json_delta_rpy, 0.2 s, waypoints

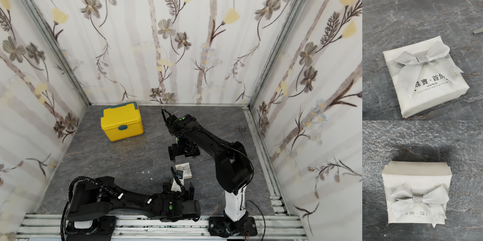R 266 -94 130, -9 -2 -100, 23 -97 0, 90. L 164 -79 79, 82 -15 -55, -17 -99 3, 91. Camera -119 -78 886, 64 0 -77, 1 -100 1

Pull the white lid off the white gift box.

{"right": {"position": {"x": -10.9, "y": -2.1, "z": 2.1}, "rotation": {"roll": -1.4, "pitch": 2.7, "yaw": 0.4}}, "left": {"position": {"x": -2.4, "y": 0.9, "z": -2.1}, "rotation": {"roll": 1.8, "pitch": -0.2, "yaw": 0.0}, "grip": 0.95}}
